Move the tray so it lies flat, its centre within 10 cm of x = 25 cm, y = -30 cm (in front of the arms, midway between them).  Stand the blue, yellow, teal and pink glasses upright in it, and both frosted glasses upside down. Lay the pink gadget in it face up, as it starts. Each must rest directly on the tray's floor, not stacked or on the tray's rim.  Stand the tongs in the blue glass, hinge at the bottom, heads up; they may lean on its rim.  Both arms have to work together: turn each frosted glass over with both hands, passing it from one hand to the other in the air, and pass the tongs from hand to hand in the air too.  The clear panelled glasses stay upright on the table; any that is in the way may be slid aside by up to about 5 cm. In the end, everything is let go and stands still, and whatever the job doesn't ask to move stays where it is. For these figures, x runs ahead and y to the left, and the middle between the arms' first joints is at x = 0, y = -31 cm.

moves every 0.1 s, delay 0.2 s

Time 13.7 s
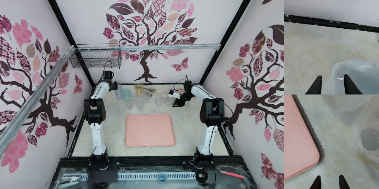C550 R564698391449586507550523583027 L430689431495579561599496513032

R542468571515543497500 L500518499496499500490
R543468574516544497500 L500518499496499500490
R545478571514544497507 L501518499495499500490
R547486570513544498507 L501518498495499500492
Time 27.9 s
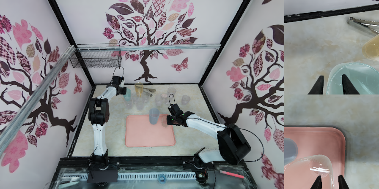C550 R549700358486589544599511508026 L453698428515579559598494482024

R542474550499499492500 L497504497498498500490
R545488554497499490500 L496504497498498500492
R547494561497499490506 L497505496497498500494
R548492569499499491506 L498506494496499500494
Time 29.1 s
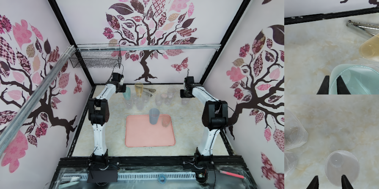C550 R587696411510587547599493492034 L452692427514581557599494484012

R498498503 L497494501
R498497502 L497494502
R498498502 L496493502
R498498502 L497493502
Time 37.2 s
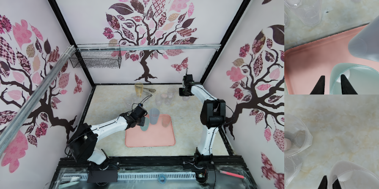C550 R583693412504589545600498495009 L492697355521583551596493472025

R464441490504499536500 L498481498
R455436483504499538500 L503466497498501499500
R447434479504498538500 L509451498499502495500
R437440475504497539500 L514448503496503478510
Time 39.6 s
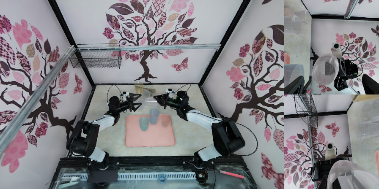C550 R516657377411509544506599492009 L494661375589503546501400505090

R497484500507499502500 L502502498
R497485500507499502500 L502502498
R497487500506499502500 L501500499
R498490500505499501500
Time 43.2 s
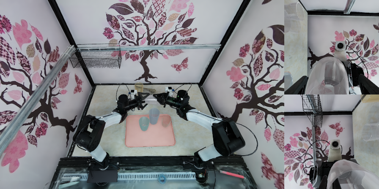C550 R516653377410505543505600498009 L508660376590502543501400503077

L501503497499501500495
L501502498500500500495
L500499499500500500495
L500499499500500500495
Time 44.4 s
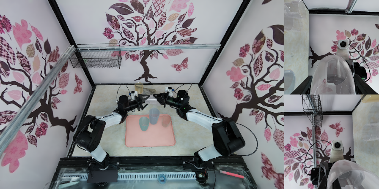C550 R516653377410505543505600498009 L509661375590504543502400504062

R500500500500500500512
R500500500 L500497500
R506500498500498500500 L500497500
R511500497500497500500 L500497500
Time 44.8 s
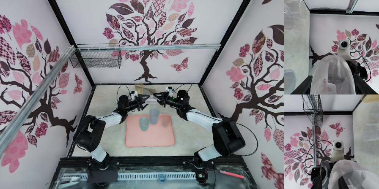C550 R516653377410505543505600499025 L509662375590504543503400505062

R523499496499496500500 L499500501500499500500
R535501496498497499500 L499504502499499502500
R542508498497498497500 L499497497496497509500
R545513500496500494500 L500490491493495517500
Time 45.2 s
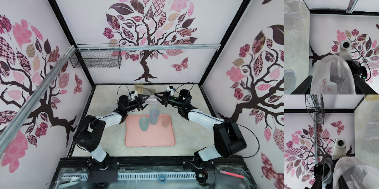C550 R521650376408503540503600500025 L509662376590504543503400504062

R532524504497498483500 L502487474493494530500
R520534509498496473500 L504490460493493539500
R506539514502495465500 L503511447492493547500
R500549516503494461500 L499534442490492552500
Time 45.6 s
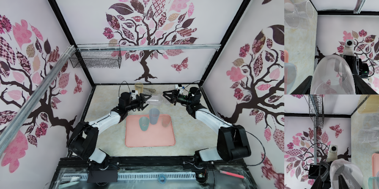C550 R534649380411511543514599503025 L512653369586522545521403507062

R498568516501495458500 L495549444490492554500
R498577514500495457500 L493550446492492553500
R500574513501495457505 L490554457495492550500
R502567515503495457505 L490562466496492548500
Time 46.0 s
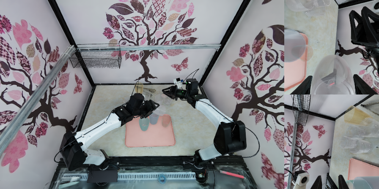C550 R532656387417536542546588515025 L519657347569559543561421510062

R504559517504494457505 L482575477496492548500
R505554517504494457500 L476578482496492546500
R506552517504495457500 L468573486497492545500
R507551515503495457500 L464568488498492544500
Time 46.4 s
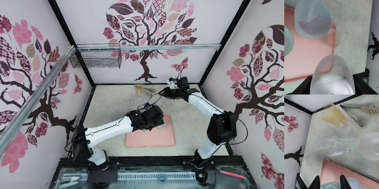C550 R529668393433561542573563525031 L521677335537584539589456512062

R507551515503496457500 L470558492499493540500
R507550515503496457500 L475551494500494536500
R507548514502496460500 L480545497501495524500
R507545513502496462500 L482542499501496514500
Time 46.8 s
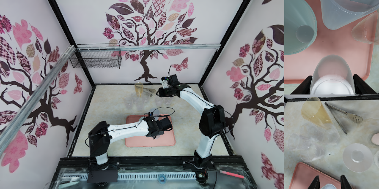C550 R527676400456577546589530535031 L517697331503593537599491514062

R507540510500497468500 L480533500501496509500
R506536506499498473500 L481528501501497508500
R506534501497499481505 L486517502501497508500
R505533497496500486505 L488510503501497508500
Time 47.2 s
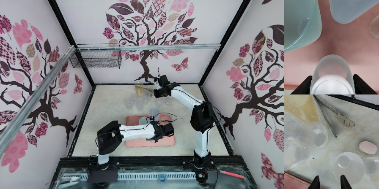C550 R524683405476583550591503540031 L515706329497593537599498515062

R507529495495501490500 L487508502501497508500
R507526495494501492500 L487506503501497508500
R506525495494501494500 L487506503501497507500
R506525495494501494500 L488505502501497507500
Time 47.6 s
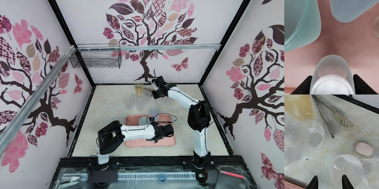C550 R524685406481584551591496541036 L515707329497593537599498515062

R506524495494501494500 L488506502501497507500
R506524495494501494500 L487506502501497508500
R505522494494501495500 L488505502501497507500
R504514494496501496500 L490503501501498506500
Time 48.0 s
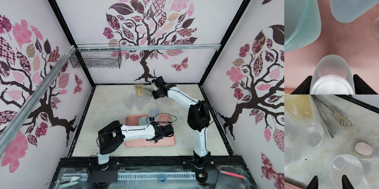C550 R525688406483585550591495540036 L515707330495593537599499515062

R503506495498500498500 L493500500501499503500
R502502497 L495500500
R501502498 L497500500
R501501498
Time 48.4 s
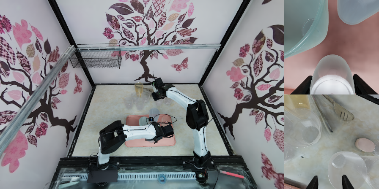C550 R525691405486587547591493540036 L513708330490592538598503517062

R501501498
R501501498
hold
hold
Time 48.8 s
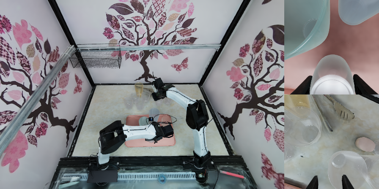C550 R526692404486587546591493540036 L513708330490592538598504517062

R499496501
R500496501
R499496501
R499497501
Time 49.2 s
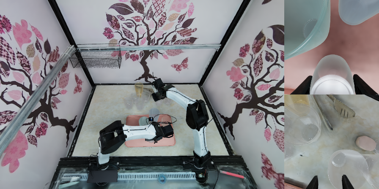C550 R526692404486588546591493540036 L512708330490592538598504517062

R500497501
R500497501
R500497501
R499497501
R500497501
R497498505 L501499499500500500514
R495499508502500502500 L501499500500500500513
R494510512502500502500 L500499500499500500514
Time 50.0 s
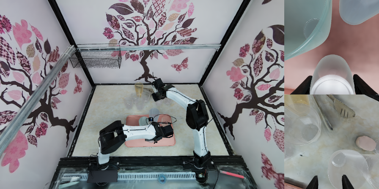C550 R526692404486588546591493541036 L512708330490592538598504517066

R493523515503500502500 L499499500499500501506
R496533514501500501500 L498493498
R500545509 L498488497499500502500
R501541504497500499500 L498474498
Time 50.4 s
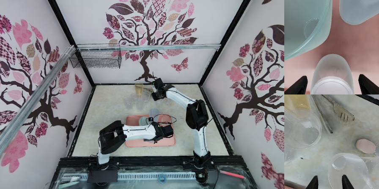C550 R524693407485586549591493540036 L512708330489592538598504517080

R500531503497500499500 L500461499
R498515506499500500495 L500450500
R497507506500500501495 L497446499
R498507505499500501490 L501449501500501498500
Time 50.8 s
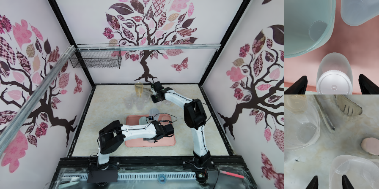C550 R525701406486587547591493541035 L512701330489592538598505517080

R498507505499500501490 L506452503500502496500
R498507505499500501490 L508460510500504484500
R498507505500500500490 L508466517500506473500
R498507505500500500490 L501467527501506466500
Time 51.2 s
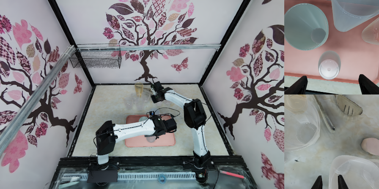C550 R525701406486587547591493541021 L515686331495592539599499516080

R498506505500500500492 L503465533503507463500
R499504503499500500493 L509468534504508462500
R500502502499501500495 L512472531505510461500
R503496498498501500495 L513472529506511461505
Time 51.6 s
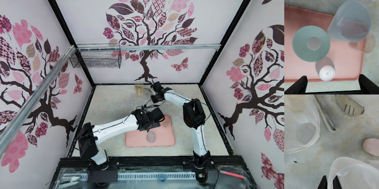C550 R524702407486588546591493541009 L507678340522589540594469517080

R505492495497501499495 L513467529507511460505
R504478493496501499495 L514459530509511459500
R501464492497501500505 L513454530510512458500
R495452492497502509500 L509450534511512458500
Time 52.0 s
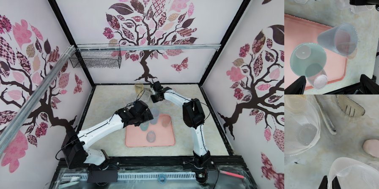C550 R524701407486588545591493541008 L503675348549577541579441516084

R491448489496503518500 L505445539513512458500
R491450483492506530500 L503445540514510458500
R493446480491508540500 L502446537515510458500
R494439478492510546500 L502453530515510460506
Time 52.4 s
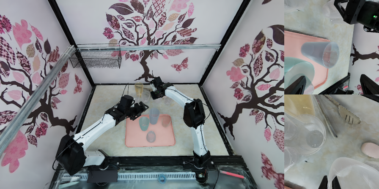C550 R521691407476587543591505540008 L498668361571554545554417514084

R493438476492509548500 L501458526514510462506
R489436476493508548500 L501466517514509466500
R487435476494507549500 L501469510514508469500
R488434473494507549500 L501471507512507475500
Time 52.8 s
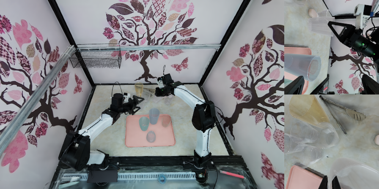C550 R523677402448575540585545526008 L495666371584527547524404512090

R490432472495507549500 L499472508511507480500
R492432469496506549500 L499473507511506486500
R494432467497506549500 L499480505509505490500
R496441463497505547500 L503486500508504494500
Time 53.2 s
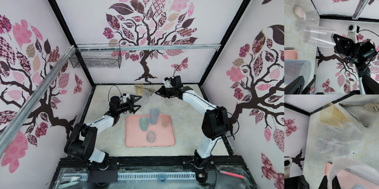C550 R522665394425551542560579512008 L493664374588510547506401510090

R498447462497505545500 L505490499507503496500
R498461465497504538500 L505491499507503498500
R498470468498503532500 L505491499507503498500
R497475478500502522500 L504491500507503498500
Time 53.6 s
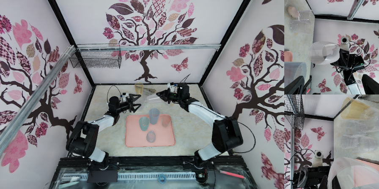C550 R523658383415523546526597499008 L493663374588507547502401510090

R495478484502500514500 L504490500507503498500
R495477490505500509500 L504491500507503498500
R498480492505500506500 L504491500507503498500
R499484492505500504500 L503491499506503498500
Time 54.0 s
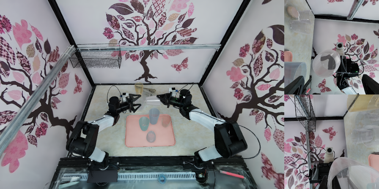C550 R522657379413512548511599494008 L493663374588506547502400509090

R500487492504500503500 L503490498506503499500
R500487492504500503500 L502490498505502499500
R499488492504500503500 L501493499503501499500
R499489493504500502500 L501495500
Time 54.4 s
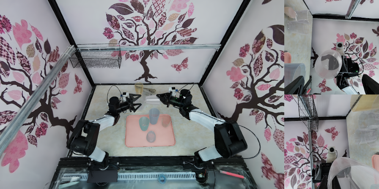C550 R522656379413511548509599495008 L494662375589504545501400506090

R499493496503501501500 L501497501
R500498499
hold
R501502501
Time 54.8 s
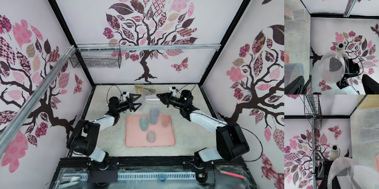C550 R521652377412507547507600499008 L494661374590502545501400504090

hold
hold
hold
hold
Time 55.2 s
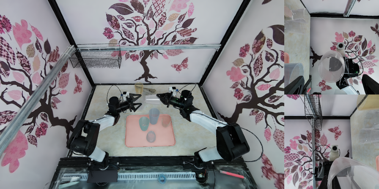C550 R522652377413507548507600499008 L494661374590502544501400503090

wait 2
L505495503502502499500
L511488505504503497500
L523487508504503495500
L532487509504503495500
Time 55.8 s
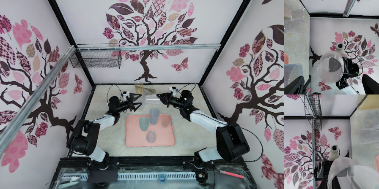C550 R522652377413507548507600499008 L496660375590501544500400503090

L534493506502501496500
L530497504501499498500
L519500501500498499500
L510502501500498500500
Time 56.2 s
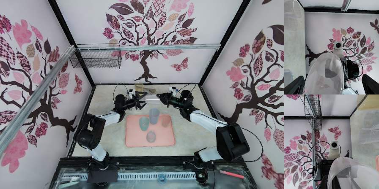C550 R522653377413507548507600499008 L507659376592498539497400502090

L501505501500498500495
L496507500499499501495
L495506500499499501495
L495506500500499501495
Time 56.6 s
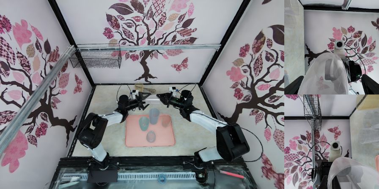C550 R522653377413507548507600498008 L510660376592499539497400503085

L497506499500499501495
L497505498500500500495
L497505498500500500495
L496505499500499500495
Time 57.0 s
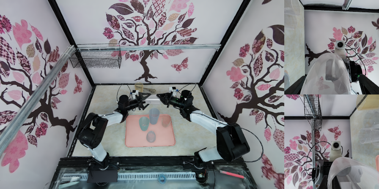C550 R522652377413507548507600498008 L510660376592499539497400503079

L497504498500500500495
L498502498500500500495
L498501499500500500495
L499500500500500500495
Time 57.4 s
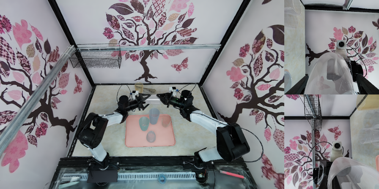C550 R522652377413507548507600498008 L510661375592499539497400504072

L499500500500500500495
L499500500500500500495
L499499500500500500495
L499498501501500500495
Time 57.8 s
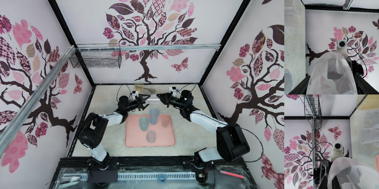C550 R522652377413507548507600498008 L510662375592499539498400504065

L499498501501500500495
L499498501501500500495
L499498501501500500495
L499498501501500500508
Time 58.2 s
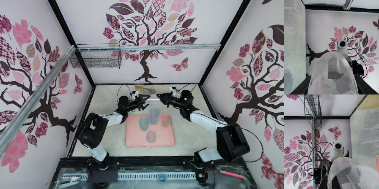C550 R522652377413507548507600499008 L510662375592499539498400504064

L499498501
L499498501
L500498501
L500498501
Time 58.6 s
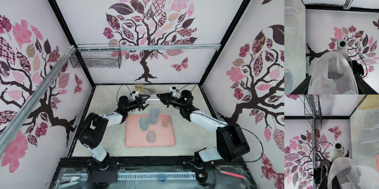C550 R521652377413507548507600499008 L510662375592499538498400504064

L500498501
L500498501
L500498501
R500501500500499500518 L500498501500499500505
R500501500500500500518
R499501500500499500513 L501498500
L502498499
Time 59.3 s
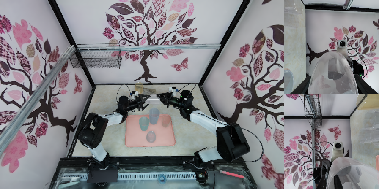C550 R521652377413507548507600499025 L509662375592499539498400504063

R503501499 L502498499
R507500497499497500500 L502498499
R516500495499496500500 L502501498500501501500
R525501494498496499500 L502504498499501502500
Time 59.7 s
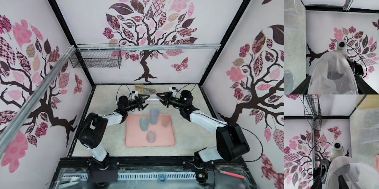C550 R522653377412507548507600498026 L509662376592499539498400504063

R533501492498496499500 L499499491500505509500
R537500488498496498500 L496493484501508515500
R535502491500496494500 L487487470505513525500
R531506496501496490500 L478488459507517532500
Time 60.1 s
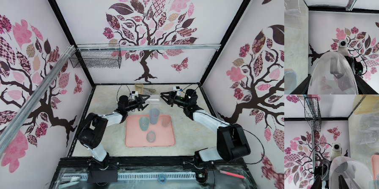C550 R532653379413508548508600498026 L509662375592506538504400504063

R521513504500496481500 L472503454508518537500
R515514511501496473500 L472522450506519540500
R508523515502495469500 L472537448505519543500
R507540515500495466500 L470539448506519544500
